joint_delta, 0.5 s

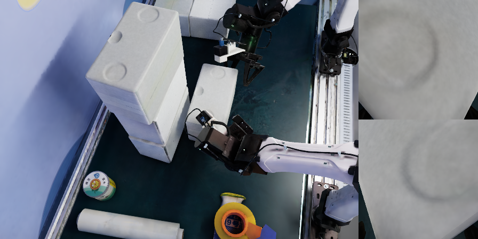R joints 22 98 61 -21 -40 -5, 321 -59 118, 12 74 -66, 66 -56 -50, 96. L joints -9 92 55 -24 39 12, 328 137 113, 24 -69 -69, -60 -66 45, 95. Camera 304 477 896, 19 -40 -90, -96 -25 -10

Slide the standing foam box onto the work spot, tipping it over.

R500500499499500500501 L500495498502501501501
